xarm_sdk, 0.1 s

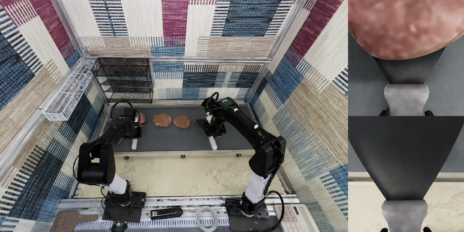R 298 -122 182, 0 1 -100, 11 -99 -1, 31. L 324 316 93, 30 4 -95, 10 -99 -1, 31. Camera -133 55 865, 63 4 -77, 7 -100 1
right.set_servo_cartesian([297.6, -121.9, 181.5, -179.7, 0.2, 6.3])
right.set_gripper_position(285)
left.set_servo_cartesian([324.4, 315.7, 93.2, -179.6, -17.7, 5.6])
left.set_gripper_position(286)

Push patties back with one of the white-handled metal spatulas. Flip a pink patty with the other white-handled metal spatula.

right.set_servo_cartesian([339.4, -121.0, 180.2, -180.7, -3.1, 6.9])
right.set_gripper_position(0)
left.set_servo_cartesian([299.7, 309.2, 102.0, -179.8, -19.4, 5.8])
left.set_gripper_position(0)
